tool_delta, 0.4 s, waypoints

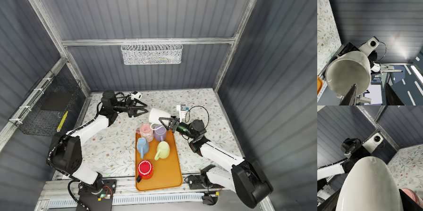R 17 599 406, -89 -13 44, 23 72 66, 76. L -78 556 440, 99 0 -11, 0 -100 2, 39. Camera 874, -1 77 64, 100 1 0

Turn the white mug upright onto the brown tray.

R500500499499500501459 L500500500501499500499
